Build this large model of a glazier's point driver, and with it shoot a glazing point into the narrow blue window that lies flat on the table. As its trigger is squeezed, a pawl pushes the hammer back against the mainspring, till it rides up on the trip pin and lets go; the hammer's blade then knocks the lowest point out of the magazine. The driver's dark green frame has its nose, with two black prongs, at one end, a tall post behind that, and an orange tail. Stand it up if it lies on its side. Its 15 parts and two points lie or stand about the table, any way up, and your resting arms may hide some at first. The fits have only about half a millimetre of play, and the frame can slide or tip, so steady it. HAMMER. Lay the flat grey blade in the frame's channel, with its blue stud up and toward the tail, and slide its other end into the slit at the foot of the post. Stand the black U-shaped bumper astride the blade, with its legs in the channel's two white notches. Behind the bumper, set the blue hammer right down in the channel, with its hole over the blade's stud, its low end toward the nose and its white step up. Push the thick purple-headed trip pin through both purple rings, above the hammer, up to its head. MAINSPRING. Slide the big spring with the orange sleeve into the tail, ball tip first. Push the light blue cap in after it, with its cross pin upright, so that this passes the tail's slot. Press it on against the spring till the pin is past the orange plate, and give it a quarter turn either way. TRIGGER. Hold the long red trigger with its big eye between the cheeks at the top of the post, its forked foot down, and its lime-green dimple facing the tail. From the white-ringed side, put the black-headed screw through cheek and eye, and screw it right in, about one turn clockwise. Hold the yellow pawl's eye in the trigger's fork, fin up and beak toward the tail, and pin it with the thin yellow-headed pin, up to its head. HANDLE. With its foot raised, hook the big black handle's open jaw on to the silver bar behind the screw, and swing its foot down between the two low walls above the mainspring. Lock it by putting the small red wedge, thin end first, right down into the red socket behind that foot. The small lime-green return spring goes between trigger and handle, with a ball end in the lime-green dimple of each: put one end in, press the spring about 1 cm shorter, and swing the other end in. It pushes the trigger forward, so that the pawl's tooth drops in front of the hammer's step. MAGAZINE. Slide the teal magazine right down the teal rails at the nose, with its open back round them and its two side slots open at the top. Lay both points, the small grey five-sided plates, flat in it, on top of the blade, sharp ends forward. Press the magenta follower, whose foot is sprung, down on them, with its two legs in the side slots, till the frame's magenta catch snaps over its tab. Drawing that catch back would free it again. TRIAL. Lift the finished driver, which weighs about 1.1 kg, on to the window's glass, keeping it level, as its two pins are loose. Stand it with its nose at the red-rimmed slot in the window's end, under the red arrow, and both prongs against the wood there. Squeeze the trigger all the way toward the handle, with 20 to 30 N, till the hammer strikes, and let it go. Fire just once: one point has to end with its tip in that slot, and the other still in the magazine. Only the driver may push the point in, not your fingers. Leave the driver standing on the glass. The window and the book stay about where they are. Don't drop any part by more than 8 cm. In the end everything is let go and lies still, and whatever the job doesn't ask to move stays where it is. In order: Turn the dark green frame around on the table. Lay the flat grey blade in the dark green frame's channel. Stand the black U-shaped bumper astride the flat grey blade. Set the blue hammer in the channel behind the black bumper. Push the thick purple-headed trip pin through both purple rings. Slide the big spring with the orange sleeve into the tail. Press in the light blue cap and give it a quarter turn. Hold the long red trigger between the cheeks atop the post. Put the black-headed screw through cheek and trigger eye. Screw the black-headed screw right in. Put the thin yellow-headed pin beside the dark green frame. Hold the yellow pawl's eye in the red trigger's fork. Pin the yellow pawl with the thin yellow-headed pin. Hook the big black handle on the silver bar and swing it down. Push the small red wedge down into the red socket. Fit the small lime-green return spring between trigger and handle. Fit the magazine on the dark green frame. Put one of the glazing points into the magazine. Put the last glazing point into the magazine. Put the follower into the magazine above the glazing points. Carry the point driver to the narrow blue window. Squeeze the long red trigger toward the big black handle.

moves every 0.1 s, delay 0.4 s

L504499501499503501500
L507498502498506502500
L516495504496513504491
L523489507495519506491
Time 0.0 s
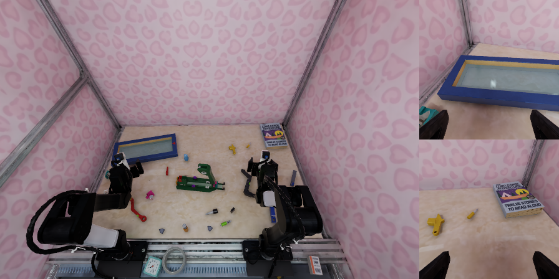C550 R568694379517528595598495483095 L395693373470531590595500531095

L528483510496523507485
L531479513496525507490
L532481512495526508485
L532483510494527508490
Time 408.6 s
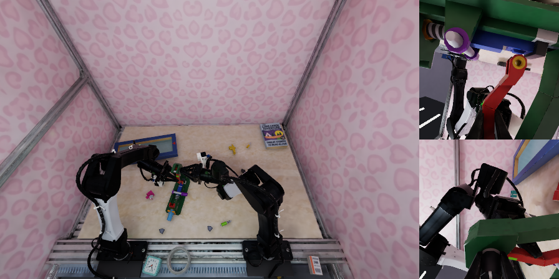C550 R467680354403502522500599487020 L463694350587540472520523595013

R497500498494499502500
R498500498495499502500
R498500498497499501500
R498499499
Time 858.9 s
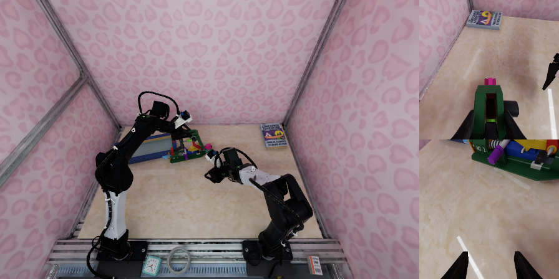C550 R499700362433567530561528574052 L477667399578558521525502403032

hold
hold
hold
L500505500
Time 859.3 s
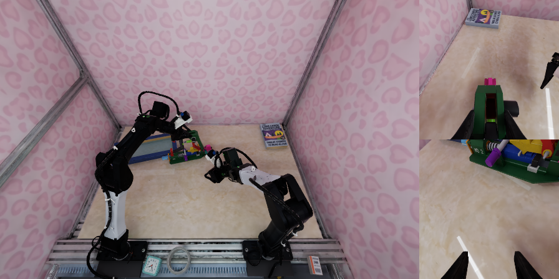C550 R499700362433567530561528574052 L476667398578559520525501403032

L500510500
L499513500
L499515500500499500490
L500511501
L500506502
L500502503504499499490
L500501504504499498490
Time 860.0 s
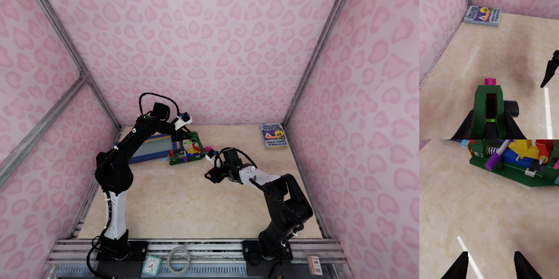C550 R499700362433567530561528574052 L476671398578560519525498403032

L500500502504499499490
L499498501
L498498499
L498498499
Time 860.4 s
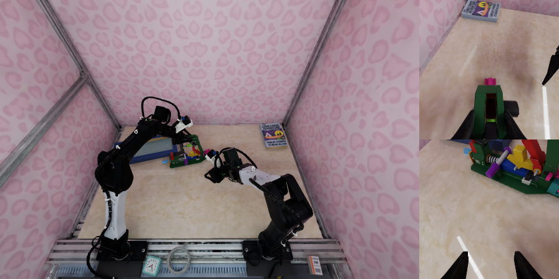C550 R499700362433567530561528574052 L476675398578560519524498403032

L498498499
L498498499
L498498499
L498498500
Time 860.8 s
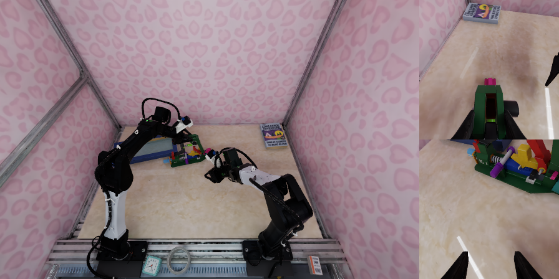C550 R499700362433567530561528574052 L477675398579559519524499403032

L498498500
L498499501
hold
hold
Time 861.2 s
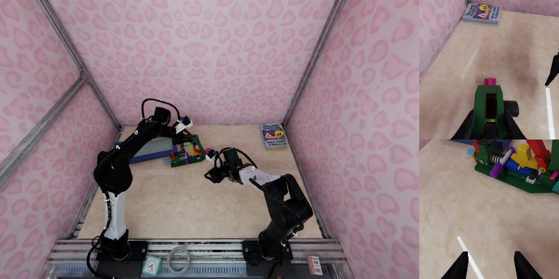C550 R499700362433567530561528574053 L477675398579558520524500403032

hold
L500498500
L500498500
hold
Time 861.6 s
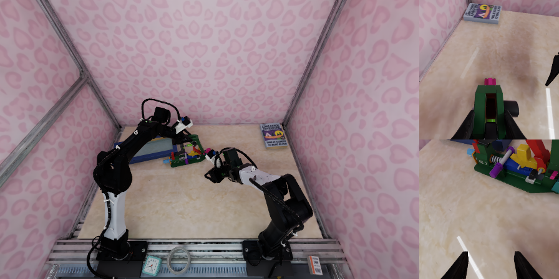C550 R499700362433567530561528574053 L476675398578559520525500403032

hold
L499500500
L499501499
hold
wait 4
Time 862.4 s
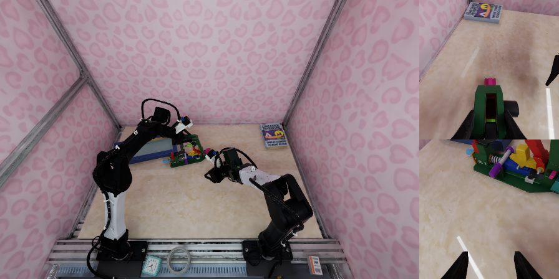C550 R499700362433567530561528574053 L476675398578559520525500403032

hold
hold
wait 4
L500501501501500500525
L500501501500500500525
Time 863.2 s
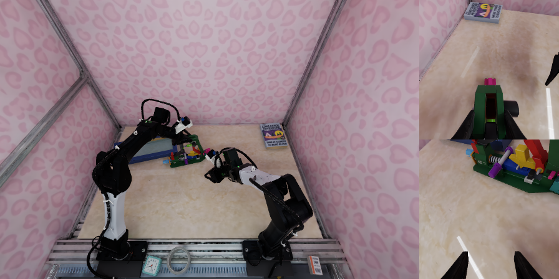C550 R499700362433567530561528574053 L476675398578559521525500403032

L500501501500500500522
L497524498492498504500
L495551499485497508500
L494559498483497509500
L494557498483497509500
L494549497485497507500
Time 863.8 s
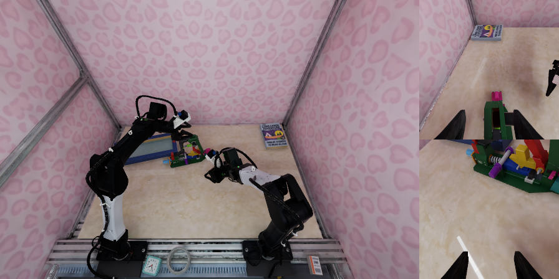C550 R499700362433567530561528574053 L478660399583548527523514404055

L495534496489498505500
L497516496494499503500
L499502498
L500497499
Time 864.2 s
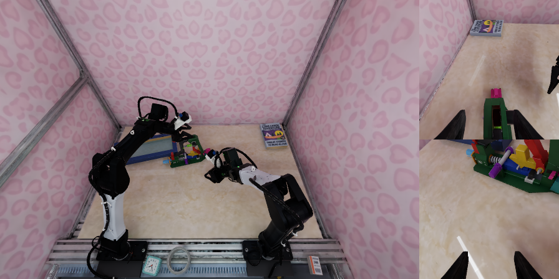C550 R499700362433567530561528574053 L477670399580555524525506403055

L500496500
L501495501
L501495501
L501495501
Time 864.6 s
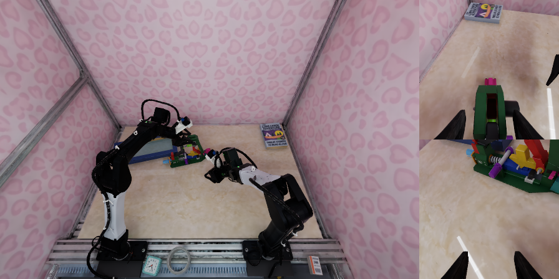C550 R499700362433567530561528574053 L476675398578559521526501403055

L501495501
L501495501
L501496501
L501496501
L501497500
L500497500
L500498500
L500498500
R509499505500501497500 L496498499500500501500
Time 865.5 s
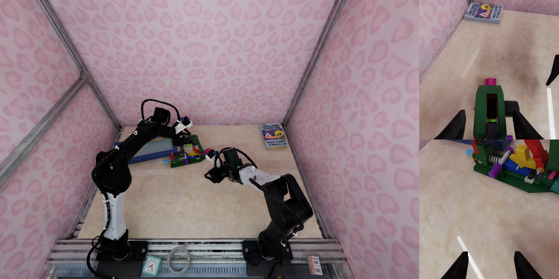C550 R499700362433567530561528574053 L476675398578559521526501403055

R517498511501501495500 L492499498500499502500
R528496517501499491500 L487495496
R536493525503499488500 L482491495
R536496523502498487500 L479487495
R533503523500497485500 L478482493
R531509524497496484500 L479476491502499499500
R527510525497496485500 L482474490
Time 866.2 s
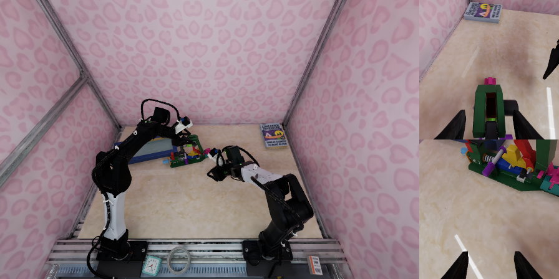C550 R503698365435569532563525574053 L475675398578559521525501403055

R524507528498496486500 L483473489503496497500
R520506530497496487500 L483477487503492496500
R517506531497496488500 L484482487502490495500
R515508527497497489500 L481478491505485493491
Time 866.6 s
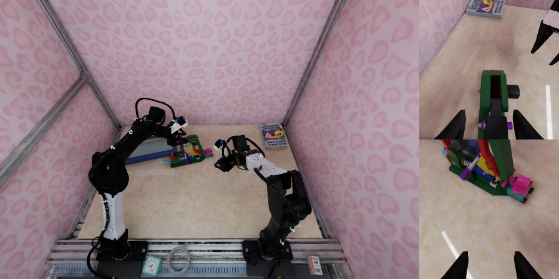C550 R513694376443574535564514575053 L469673397576561522527500404055

R515509520496497490500 L478474495508480492491
R511511509495498492500 L474471495509475491488
R509511502495499494500 L473466498511473490493
R507512496495499496500 L473464501512472489490
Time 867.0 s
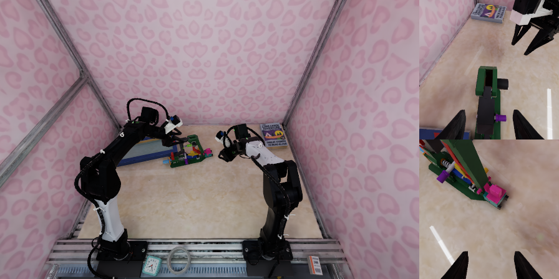C550 R518692389450579535563505577053 L465667392577557528534501406052

R506511496495500497500 L472465503512471489493
R505510498496500497500 L472468502511471489492
R505510499497500498500 L472468501511470488495
R504508499497500498500 L475472500511470488500
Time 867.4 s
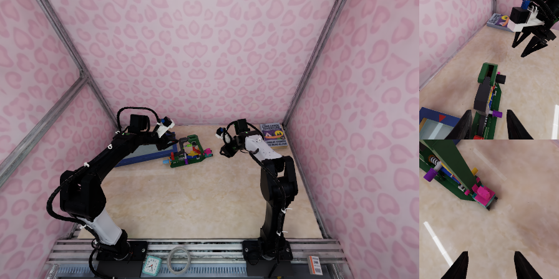C550 R519693392453582534562503579053 L458661387573549548553503415038

R503505500 L478476499512470488500
R501502500 L493493499512470488500
L507507498512470488500
L506507502510476490500
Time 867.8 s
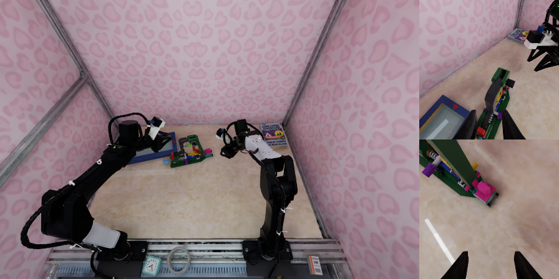C550 R520695392454583532562504579053 L451654384561539568573503432030

L504506504511476489500
L503504507513474488500
L505509504512475489500
L511519501510476489500
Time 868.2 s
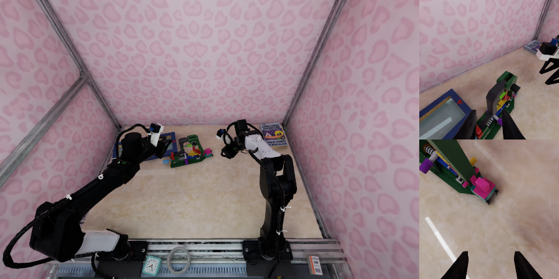C550 R520695392455584531562504578053 L457660380549533581585501448030

L507518501511473488500
L504512501511474488500
L504514498511474487500
L503513497512473486500
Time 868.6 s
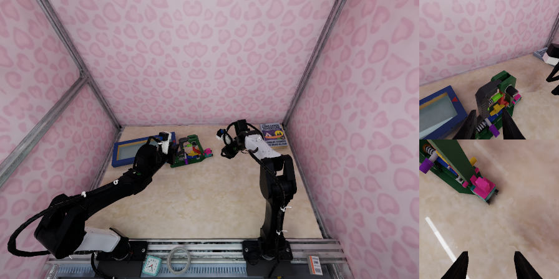C550 R520695392455584531562504578053 L462665380538526589592500461030

L502513496511475487500
L503517494510475487500
L503514494511473486500
L504510495511475486500
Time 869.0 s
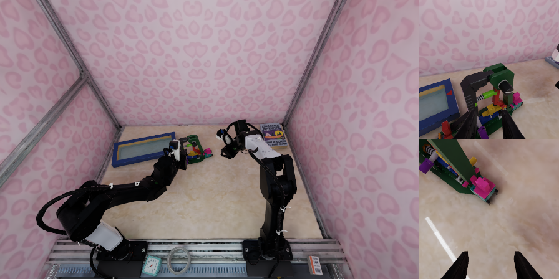C550 R520695392455584531562504578053 L471675379521517596598497480030

L507510501511476486500
L507512506510476486500
L505511508509479487500
L504512512506482490500
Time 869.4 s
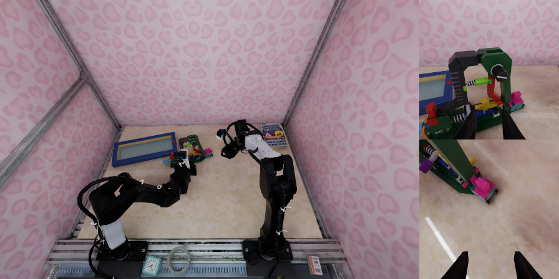C550 R520695392455584531562504578053 L478686377505512599600493496030

L502510516505485492500
L503509519504487493500
L501513517502490495500
L499515513501491498500
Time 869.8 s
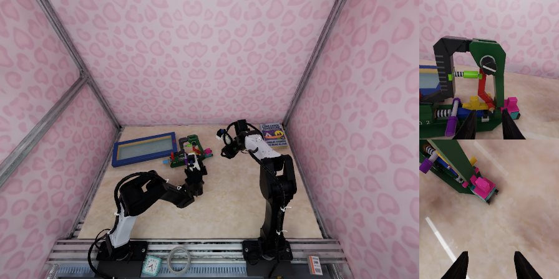C550 R520695392455584531562504578053 L484690381489504599598484512030

L494513508500493499500
L493513507499493499500
L493513507499494500500
L495513508499494500500
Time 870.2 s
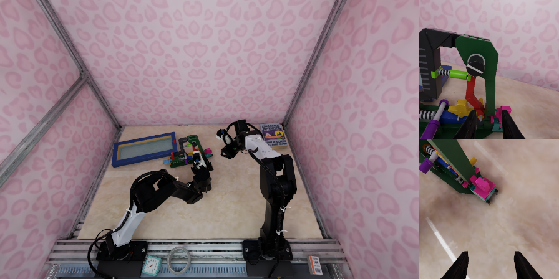C550 R520695392455584531562504578053 L489691386482500598596477517030

L495516508498494501500
L494517507498494502500
L494517507498494502500
L493517506498495502500
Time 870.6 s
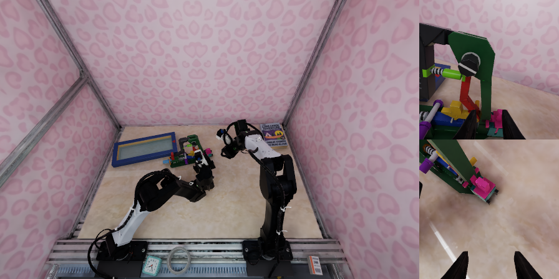C550 R520695392455584531562504578053 L491691389480499598595475519030

L492516504498495502500
L491514502497495502500
L490512502497496502500
L490512501498496502500
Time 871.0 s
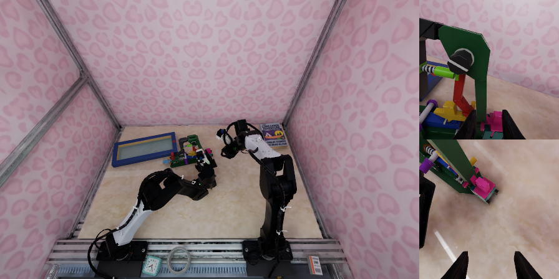C550 R520695392455584531562504578053 L493692391479499598594474520030

L490511501498496502500
L490511501498496502500
L492510500498496501500
L494509500498497501500
